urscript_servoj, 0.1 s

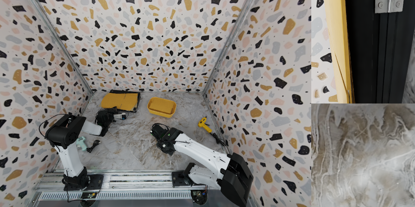R joints 46 70 48 -62 5 81, 154 -168 97, 14 0 -99, -57 -82 -8, 0. L joints -12 117 42 56 -2 90, 481 210 60, 94 -15 -32, -32 5 -95, 52. Camera -62 -91 791, 64 -3 -77, -3 -100 2
servoj([0.8075, 1.2253, 0.8345, -1.0774, 0.0933, 1.4196]) # right
rq_move(255) # right
servoj([-0.2055, 2.0476, 0.7255, 0.9810, -0.0272, 1.5667]) # left
rq_move(115) # left

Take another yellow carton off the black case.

servoj([-0.2043, 2.0513, 0.7481, 1.0048, -0.0193, 1.5785]) # left
